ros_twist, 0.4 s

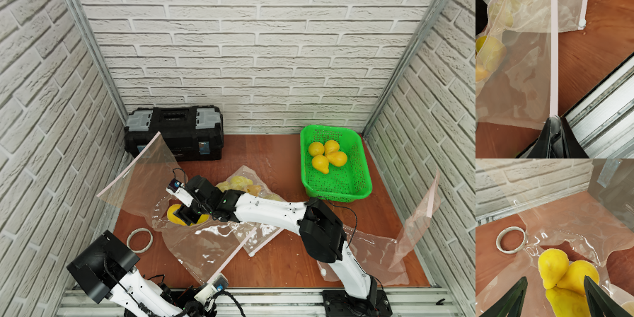R 277 252 133, 33 70 -63, 91 -42 1, 69. L 36 161 52, 69 -19 -70, -59 -71 -39, 12. Camera -127 67 883, 63 -1 -78, -1 -100 0

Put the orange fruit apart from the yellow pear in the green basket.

right_twist: {linear: {x: -0.022, y: -0.014, z: -0.033}, angular: {x: -0.13, y: 0.07, z: 0.03}}
right_gripper: {position: 0.069}
left_twist: {linear: {x: 0.000, y: 0.000, z: 0.000}, angular: {x: 0.00, y: 0.00, z: 0.00}}
left_gripper: {position: 0.008}
